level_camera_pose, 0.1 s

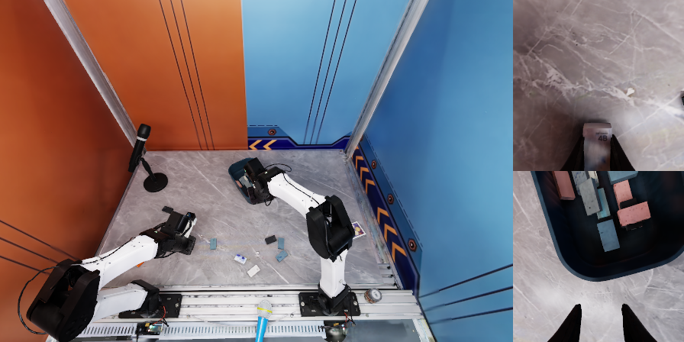R 8 766 499, -11 94 34, 96 1 28, 39. L -281 862 342, 9 93 34, 96 1 -28, 23. Camera 874, 0 76 64, 100 1 0
R502691375489594534596501528039 L430715336509593534596501472023

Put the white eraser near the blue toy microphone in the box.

R511692358495593537600501509040 L430714335509594532596501471011
